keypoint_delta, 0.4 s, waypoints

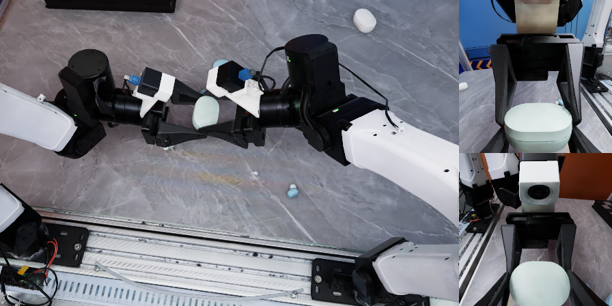R -30 536 322, -93 35 15, 12 -10 99, 59. L -46 558 326, 99 5 -12, -12 9 -99, 58. Camera 701, 0 91 42, 100 0 0

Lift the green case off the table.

R511524503487441499484443488 L498499500502499512499501490
